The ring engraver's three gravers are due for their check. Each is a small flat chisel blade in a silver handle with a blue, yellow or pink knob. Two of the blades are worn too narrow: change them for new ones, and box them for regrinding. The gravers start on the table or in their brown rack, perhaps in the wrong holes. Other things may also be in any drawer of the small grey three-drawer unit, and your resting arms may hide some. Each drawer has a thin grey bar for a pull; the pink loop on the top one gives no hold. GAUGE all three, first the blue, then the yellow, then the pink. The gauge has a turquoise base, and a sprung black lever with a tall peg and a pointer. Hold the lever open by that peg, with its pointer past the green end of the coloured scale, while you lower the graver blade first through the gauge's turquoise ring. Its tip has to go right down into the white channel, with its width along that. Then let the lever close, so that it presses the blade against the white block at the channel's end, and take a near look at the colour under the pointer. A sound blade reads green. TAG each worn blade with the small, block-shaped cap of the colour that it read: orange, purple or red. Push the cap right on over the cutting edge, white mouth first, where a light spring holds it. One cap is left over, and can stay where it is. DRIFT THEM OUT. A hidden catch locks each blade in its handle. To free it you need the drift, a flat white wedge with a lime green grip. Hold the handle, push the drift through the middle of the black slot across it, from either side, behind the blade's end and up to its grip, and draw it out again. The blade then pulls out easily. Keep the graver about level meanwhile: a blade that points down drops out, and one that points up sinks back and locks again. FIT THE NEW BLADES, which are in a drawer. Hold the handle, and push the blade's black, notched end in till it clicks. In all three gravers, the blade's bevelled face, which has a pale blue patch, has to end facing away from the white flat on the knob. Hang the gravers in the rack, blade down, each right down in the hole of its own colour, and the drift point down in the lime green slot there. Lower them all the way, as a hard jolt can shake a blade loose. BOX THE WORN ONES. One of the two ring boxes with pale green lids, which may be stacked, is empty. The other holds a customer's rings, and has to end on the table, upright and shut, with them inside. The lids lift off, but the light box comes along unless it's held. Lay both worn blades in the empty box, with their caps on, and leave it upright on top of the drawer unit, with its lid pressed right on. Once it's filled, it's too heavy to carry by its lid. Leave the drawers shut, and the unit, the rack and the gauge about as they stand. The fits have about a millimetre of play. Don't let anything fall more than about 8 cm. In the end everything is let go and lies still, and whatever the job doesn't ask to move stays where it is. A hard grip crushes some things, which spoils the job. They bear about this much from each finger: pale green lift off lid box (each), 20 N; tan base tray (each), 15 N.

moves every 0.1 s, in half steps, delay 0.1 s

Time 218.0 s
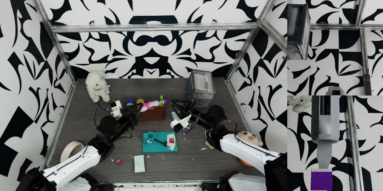C551 R536655362418497557502400499033 L501655357565499576502400497040

R517520508496506499500
R514520508496506499500
R512520507496508499500
R514518508496508499500
R514518508496508499500
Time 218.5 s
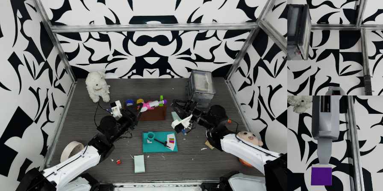C551 R536656362417498556502400499033 L501655357565499576502400498040

R511512509498506499500
R509506507
R505502506
R504502505
hold
